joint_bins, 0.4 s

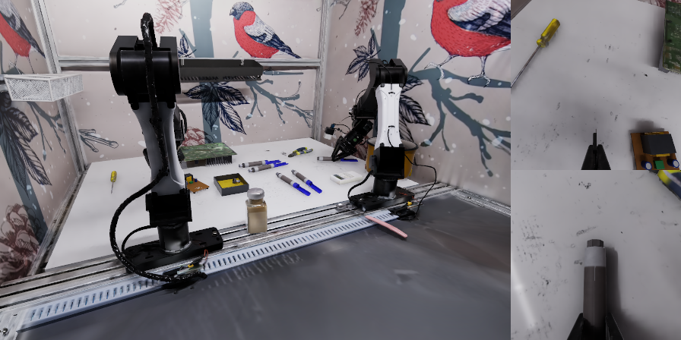R joints -32 119 75 -50 -37 -96, 352 -407 19, 28 54 -79, 89 -46 0, 18. L joints -9 72 27 3 -16 -22, 333 299 95, 75 17 -64, 30 -95 9, 3. Camera -511 336 390, 85 -37 -37, -40 -92 0

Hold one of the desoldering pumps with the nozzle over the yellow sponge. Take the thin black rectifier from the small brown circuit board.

128 129 129 127 127 128 91 128 128 128 128 128 128 0
